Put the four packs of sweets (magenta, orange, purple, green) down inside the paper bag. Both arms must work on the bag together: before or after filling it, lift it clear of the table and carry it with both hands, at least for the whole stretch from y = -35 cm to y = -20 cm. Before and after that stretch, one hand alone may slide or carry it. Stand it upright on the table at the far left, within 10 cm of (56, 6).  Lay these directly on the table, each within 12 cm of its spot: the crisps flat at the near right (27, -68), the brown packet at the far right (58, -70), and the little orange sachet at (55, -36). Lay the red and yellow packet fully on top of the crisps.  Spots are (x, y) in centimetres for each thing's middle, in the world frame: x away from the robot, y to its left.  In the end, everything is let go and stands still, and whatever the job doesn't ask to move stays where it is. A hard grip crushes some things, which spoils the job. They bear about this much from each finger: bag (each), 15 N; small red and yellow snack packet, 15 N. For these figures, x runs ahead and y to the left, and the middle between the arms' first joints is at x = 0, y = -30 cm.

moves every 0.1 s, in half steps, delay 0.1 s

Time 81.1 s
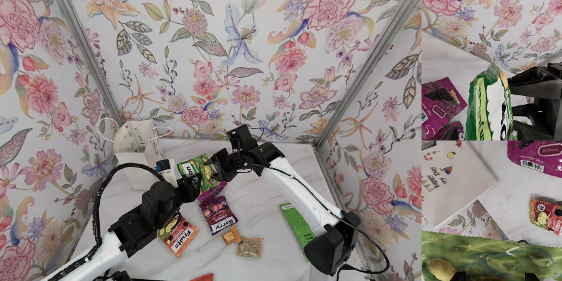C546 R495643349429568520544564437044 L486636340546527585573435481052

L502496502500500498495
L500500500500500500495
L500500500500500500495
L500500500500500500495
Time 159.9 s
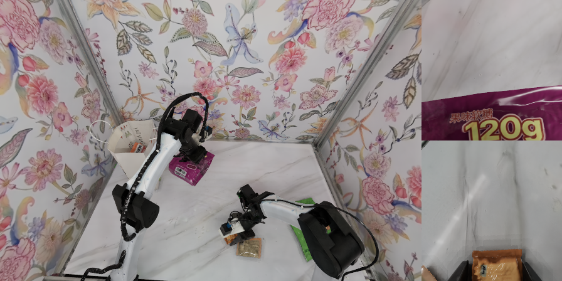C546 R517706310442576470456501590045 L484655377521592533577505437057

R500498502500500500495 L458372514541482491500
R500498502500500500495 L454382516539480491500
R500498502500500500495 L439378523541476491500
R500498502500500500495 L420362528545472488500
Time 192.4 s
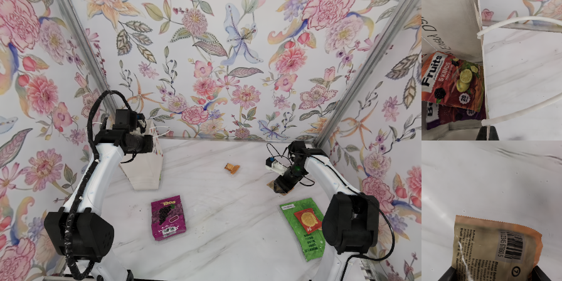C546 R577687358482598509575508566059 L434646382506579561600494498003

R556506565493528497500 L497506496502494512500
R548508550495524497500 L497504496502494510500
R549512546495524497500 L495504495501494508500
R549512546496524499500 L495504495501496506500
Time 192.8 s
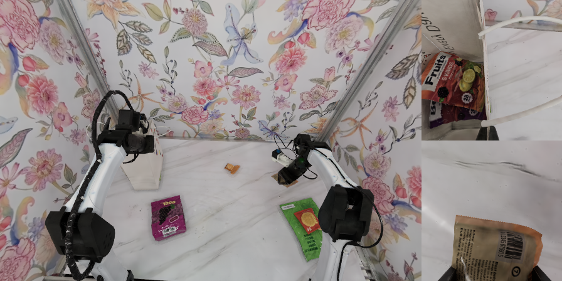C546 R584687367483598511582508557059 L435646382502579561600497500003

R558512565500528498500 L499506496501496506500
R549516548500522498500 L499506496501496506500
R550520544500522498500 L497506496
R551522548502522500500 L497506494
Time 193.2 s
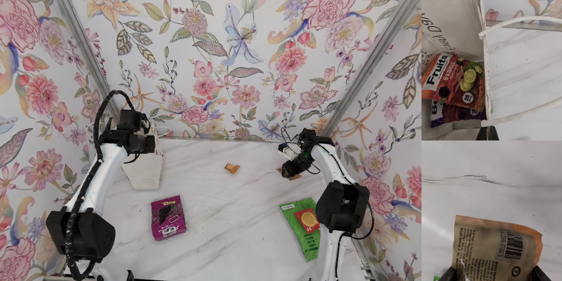C546 R592687375485598515588506547059 L435646382501579561600499500003

R561522566508524499500 L495506495
R549524548504520499500 L495506495
R552532544504520499500 L495506495
R553538547508518497500 L495506495
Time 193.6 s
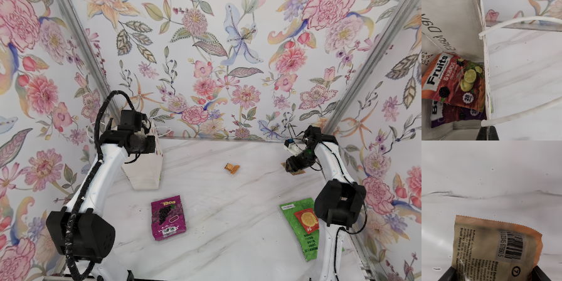C546 R599689384487597521592504538059 L435647382500578562600499500003

R557542557509518496500 L495504495
R550540550509514496500 L495504497
R535548536508510497500 L495504497
R520550521504506497500 L497504496
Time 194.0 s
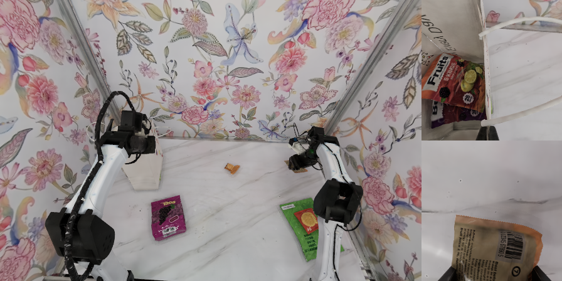C546 R606693390489596526595502532059 L435646382500578563600500501003

R511554516 L497504496
R508548513 L499504496
R509534515 L499504496
R508528513 L499504496
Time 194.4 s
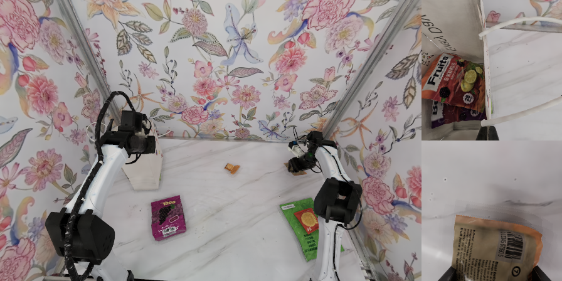C546 R606700390489596525595503531059 L435647382499578563600500501003

R509520515506502497500 L499504496
R508526511 L499504496
R506524511 L500504498
R506516513 L500504498
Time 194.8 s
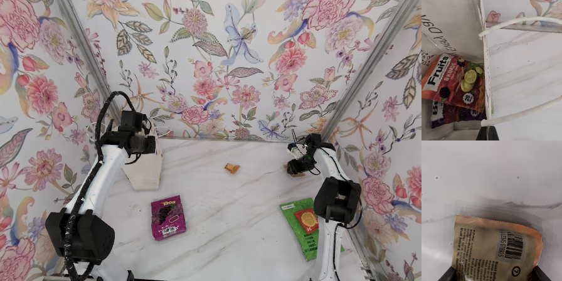C546 R606704390489596525595503531059 L435647382499578563600500501003

R508514513506502497500 L502504498
R508516511 L500504498
R505514507 L500504498
R506506509 L500504498
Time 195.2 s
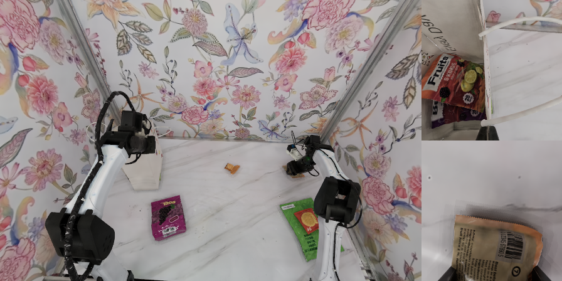C546 R606706390489596526595503531059 L435647382499578563600500501003

R508500511 L500504498
R506500509 L500504498
R505500507 L500504498
R505500507 L502504498
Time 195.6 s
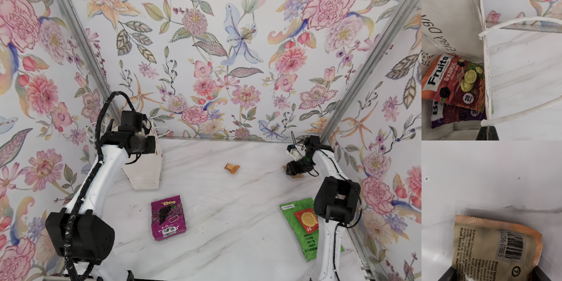C546 R606706391489596527595502531059 L435647382499578563600500501003

R505500505 L502504498
R505500503 L502504498
R504502501 L500504498
L500504498
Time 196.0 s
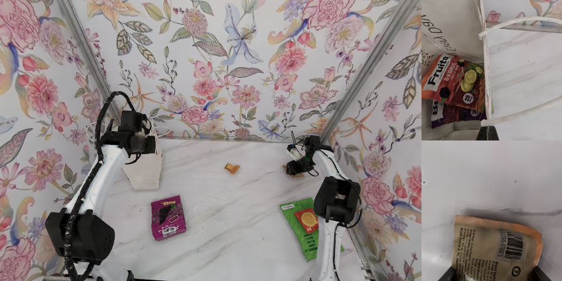C546 R607706391490596528595501530059 L435647382499578563600500501003

L502504498
L500504498
hold
R502500500498500500522 L500502498500502500525
R500500498498500500522 L500500500500502500525
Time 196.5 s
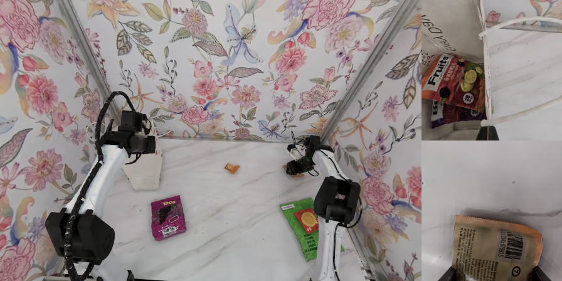C546 R607706392490596528595501530067 L435647382499578562600500501014

R502478498498500500513 L500498500500502500514
R501456496 L501494504
R503428493 L501492504
R503416491 L501492504
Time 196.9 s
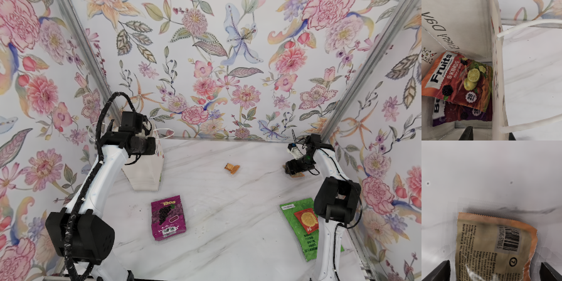C546 R607701392491595529595500530080 L435648381499579561600501501027

R501432486 L501492504
R497446472 L501492504
R495470458490498502500 L501492504
R494474452490498502500 L501494504
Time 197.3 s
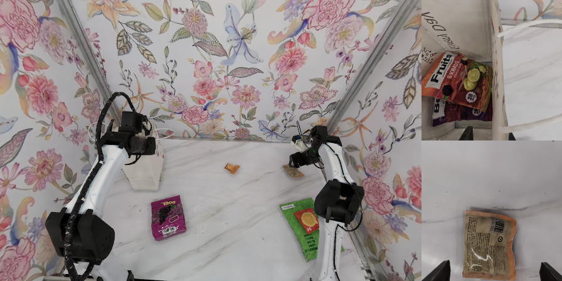C546 R608692391491595529596500530080 L435648381499579561600501501027

R496466466 L501492504
R498452478 L501494504
R499454482 L501492504
R496462478 L501494504
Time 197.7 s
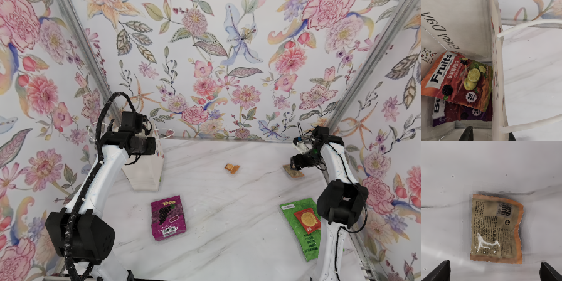C546 R608688387491596527596501529080 L435648381499579561600501501027

R496466478 L501494504
R497468480 L501494504
R497468480 L501494504
R498468480 L501494504
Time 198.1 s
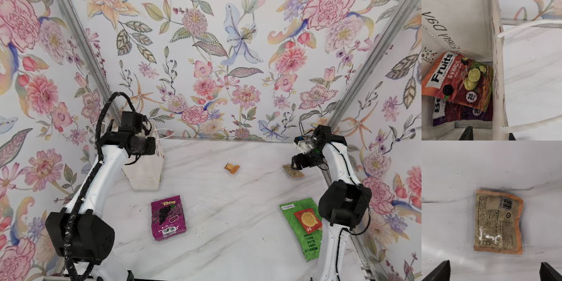C546 R607686385491596527596501529080 L435648381499579561600501501027

R499470482 L501494504
R498474486 L501494504
R498480488 L501494504
R496482491 L501494504
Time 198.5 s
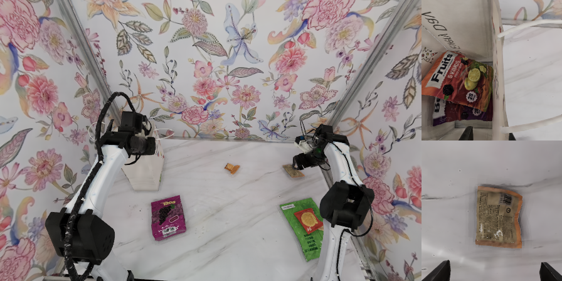C546 R608684384491596527596501529080 L435648381499579561600501501027

R496484491 L501494504
R496484491 L501494504
R497484492 L501494504
R499488496 L501494504
R500494498 L501494504
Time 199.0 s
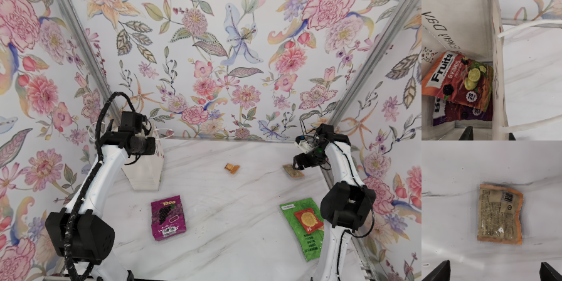C546 R607682383491596527595501530080 L435648381499579561600501501027

L501494504
L501496504
L501496504
L501498504
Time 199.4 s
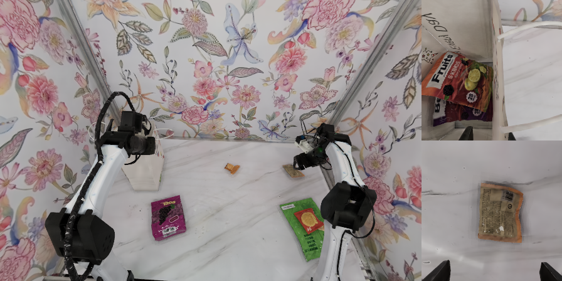C546 R607682383491596527595501530080 L435647381499579561600501501027

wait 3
L504490501
L509482503
L510466500
L511456492
L509444472
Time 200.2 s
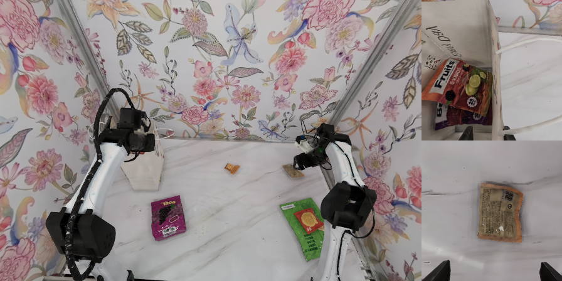C546 R607682383491596527595501530080 L435641384499577564600500501027

L508438454492498501500
L515464424486496500540
L522492405478494500540
L521518401474492501535
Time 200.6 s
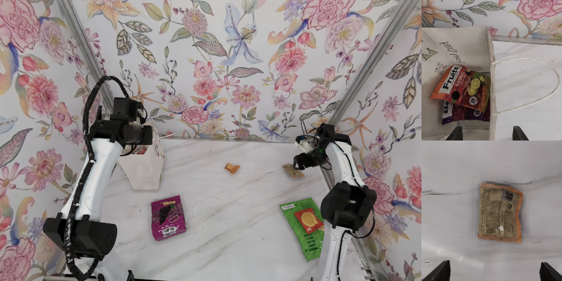C546 R607682383491596527595501530080 L437632378500577564600499501066

L518528395476490500514
L516536396476488502508
L518544393476486502500
L510530421482488501500
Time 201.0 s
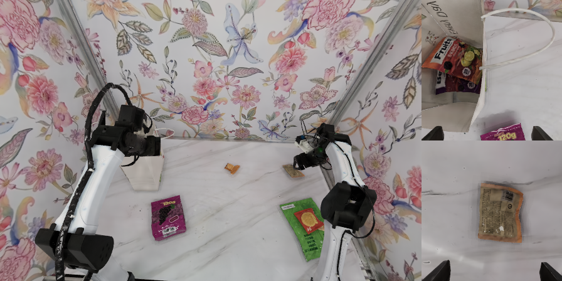C546 R607682383491596527595501531080 L442637365499584555600499503080

L509540427484486501500
L507550428484484501500
L512564419480484502500
L512540439488488500500
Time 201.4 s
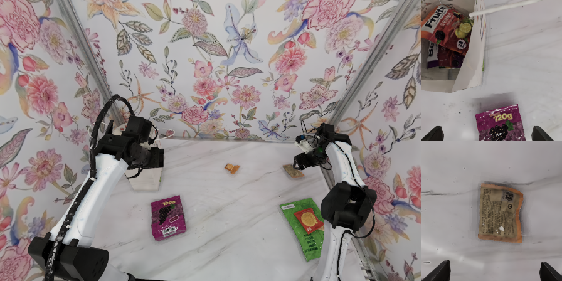C546 R607682383491596527595501531080 L445645355497589546600499508080

L509540446490486500500
L506550442488484500500
L510566431484484501500
L509546448490488502500
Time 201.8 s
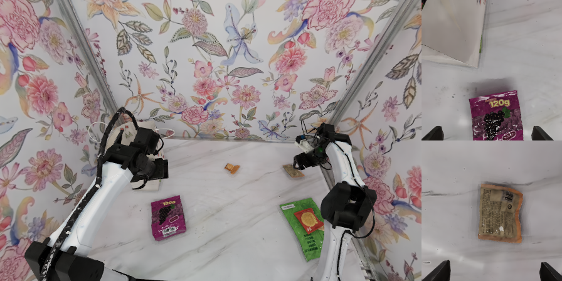C546 R607682383491596527595501531080 L447654348497592538599498513080

L508546452492486501500
L506552452492484501500
L508568442488484500500
L504550453490488502500
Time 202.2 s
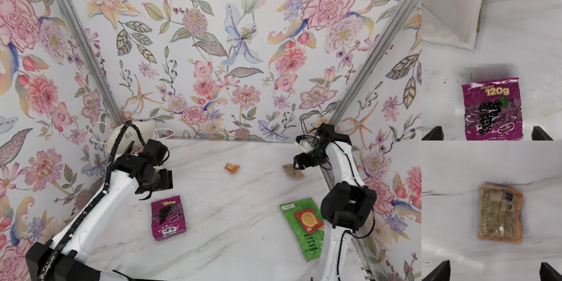C546 R607682383491596527595501531080 L450663341496595532598498518080

L504550457492488501500
L506552456492488499500
L507562450490488500500
L504554455490490500500
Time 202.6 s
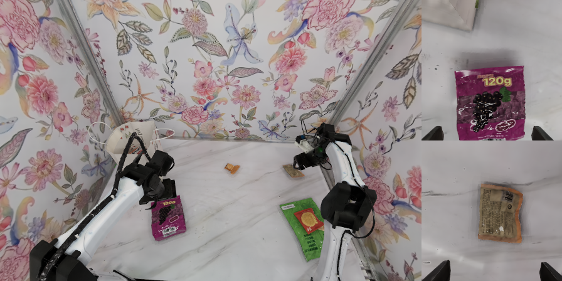C546 R607682383491596527595501531080 L452672336495596526597499523080

L505544460492492499500
L504534465494492499500
L504530467494494501500
L500528467494494501500
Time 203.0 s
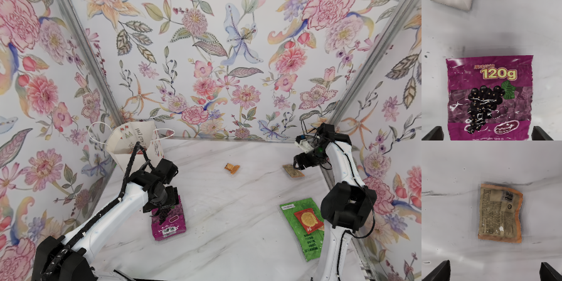C546 R607682383491596527595501531080 L454678333495597523597499526080

L499524470494496501500
L496522468494496501500
L496520468494498503500
L496520468494498503500
